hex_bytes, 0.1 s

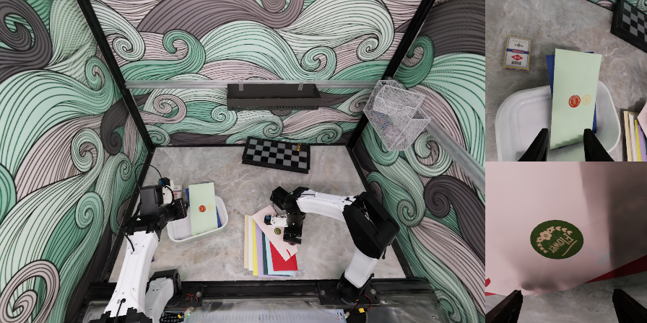R 208 868 372, 12 99 -4, 23 1 97, 90. L -227 722 411, 20 72 66, 95 -32 6, 36. Camera 890, 0 75 66, 100 0 0

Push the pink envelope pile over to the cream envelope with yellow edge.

7C480578980A7F880200A800800800800800800996
